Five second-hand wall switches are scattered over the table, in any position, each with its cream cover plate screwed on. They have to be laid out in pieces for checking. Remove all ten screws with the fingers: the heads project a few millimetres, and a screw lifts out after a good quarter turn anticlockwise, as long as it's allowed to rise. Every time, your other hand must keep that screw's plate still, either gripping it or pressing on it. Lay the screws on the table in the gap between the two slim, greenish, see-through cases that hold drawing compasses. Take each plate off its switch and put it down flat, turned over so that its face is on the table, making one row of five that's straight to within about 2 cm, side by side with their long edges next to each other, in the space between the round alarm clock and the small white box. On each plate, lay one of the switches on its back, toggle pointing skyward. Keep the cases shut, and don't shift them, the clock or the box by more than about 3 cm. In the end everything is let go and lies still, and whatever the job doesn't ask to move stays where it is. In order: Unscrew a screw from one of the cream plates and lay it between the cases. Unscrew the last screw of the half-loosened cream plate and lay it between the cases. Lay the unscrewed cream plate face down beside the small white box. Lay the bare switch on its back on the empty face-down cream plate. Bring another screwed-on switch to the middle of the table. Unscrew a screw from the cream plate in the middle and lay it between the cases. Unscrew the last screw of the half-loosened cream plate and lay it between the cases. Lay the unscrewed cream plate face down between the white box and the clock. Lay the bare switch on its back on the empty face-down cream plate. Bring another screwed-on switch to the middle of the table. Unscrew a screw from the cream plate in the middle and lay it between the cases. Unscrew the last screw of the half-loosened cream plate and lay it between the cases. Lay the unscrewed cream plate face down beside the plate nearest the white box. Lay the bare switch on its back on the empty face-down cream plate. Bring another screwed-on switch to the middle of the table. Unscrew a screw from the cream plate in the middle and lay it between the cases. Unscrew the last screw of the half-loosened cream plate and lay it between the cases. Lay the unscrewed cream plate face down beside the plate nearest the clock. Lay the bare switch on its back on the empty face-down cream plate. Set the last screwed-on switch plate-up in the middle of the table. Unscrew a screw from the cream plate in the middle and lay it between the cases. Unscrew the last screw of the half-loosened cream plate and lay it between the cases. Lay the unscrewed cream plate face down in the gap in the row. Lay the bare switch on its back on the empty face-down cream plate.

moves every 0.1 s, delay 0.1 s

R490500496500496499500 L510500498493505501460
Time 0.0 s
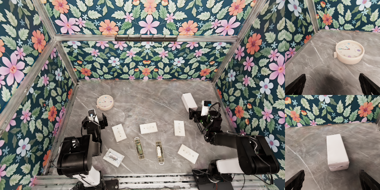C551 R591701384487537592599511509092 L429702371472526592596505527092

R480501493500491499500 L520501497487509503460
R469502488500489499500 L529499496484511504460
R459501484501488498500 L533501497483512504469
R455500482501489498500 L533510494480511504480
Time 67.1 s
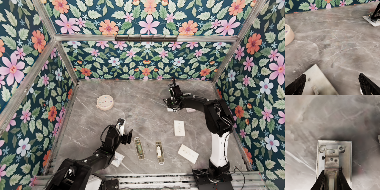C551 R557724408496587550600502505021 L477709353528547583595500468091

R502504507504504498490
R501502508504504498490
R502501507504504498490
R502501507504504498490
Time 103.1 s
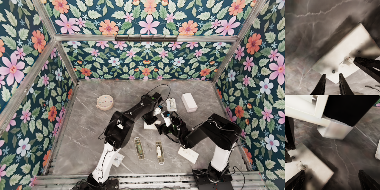C551 R535721372448548571581501558091 L513719367501600502564501423022

R507514495495501495500 L499515496497500502500
R507514494495501495500 L499512497497500502500
R507514494495501495500 L500507498
R507514494495501495500 L500506498
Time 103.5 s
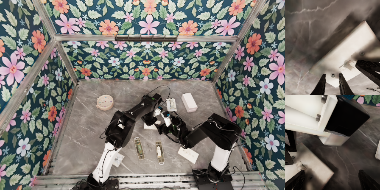C551 R535721372448548571581501558091 L513722366500600500564500423022

R507514495495501496500 L500506498
R507514495495501496500 L500506498
R506513495496501496500 L500506498
R506512495496501496500 L500506498499500500485
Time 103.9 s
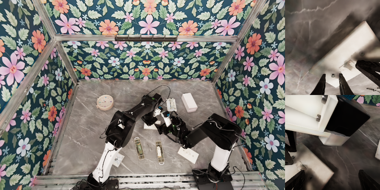C551 R535721372449548571581501558091 L513722366499600500564500423022

R506512495496501496500 L500506498499500500485
R506512495496501496500 L499506498499500501487
R506512495496501496500 L498506498499499501494
R506511495496501496500 L498504499500499500500
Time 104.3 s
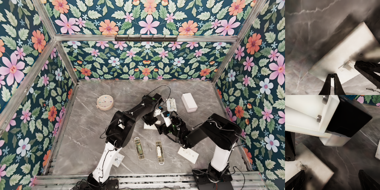C551 R535721372449548571581501558091 L513722366500600500564500423005

R506512495496501496500 L499501500
R506511495496501496500 L499501499500477500500
R506512495497501496500 L499500500500455500496
R506511496497501496500 L499500500500437500496
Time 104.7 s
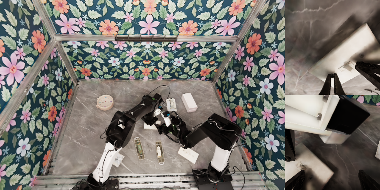C551 R535721372449548571581501558091 L513722366499600500571500430005

R507511496497501496500 L499500500500428500496
R507511496497501496500 L499499500500423500496
R506511496497501496500 L499499500500420500496
R506511495497500496500 L499498500500419500496
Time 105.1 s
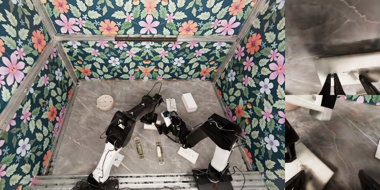C551 R535721372449548571581501558091 L513722366500600500600500498005

R506511495497500496500 L499498499500418500496
R506511495497500496500 L498498499500418500496
R506511495497500496500 L498498500500418500496
R506511495497500496500 L498498499500440500496
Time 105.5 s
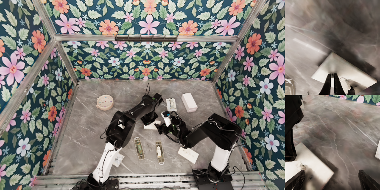C551 R535721372449548571581501558091 L513721366500600500579500561005

R506511495497500496500 L498498499500462500496
R506511495497500496500 L498495499500480500496
R506511495497500496500 L498490500500490500496
R506511495497500496500 L498485500500495500496
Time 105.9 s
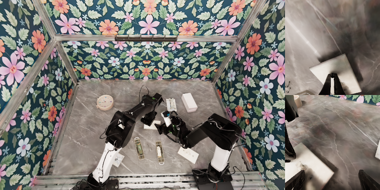C551 R535721372449548571581501558091 L514721366500600500550500587005

R506511495497500496500 L498480500
R506511495497500496500 L499477500
R506511495497500496500 L499477500
R506511495497500496500 L498481500
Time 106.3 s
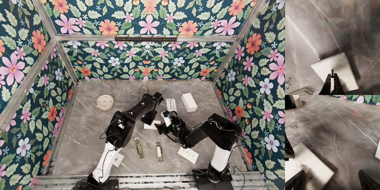C551 R535721372449548571581501558091 L514719366500600500547500588005

R506511495497500496500 L498485499
R504506497499500498500 L498488499
R502501499501500500500 L497489499
R501498500502500501500 L498489499
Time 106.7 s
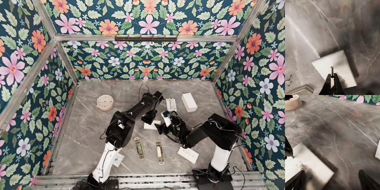C551 R535721372449548571581501558091 L514717366500600500547500588005

R500496501503500501500 L498489499
R500494502503500502500 L498489500
R499492503504500503500 L498491500
R498489504505500504500 L498493500
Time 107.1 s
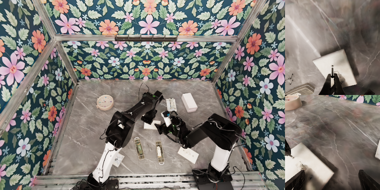C551 R535721372449548571581501558091 L514716366499600499547501588005

R497486505506500505500 L499494500
R497487505506500504500 L500494501
R497487505506500504500 L500494501
R497487505506500504500 L501494501
R497487505506500504500 L501494501
R497487505506501504500 L501495501
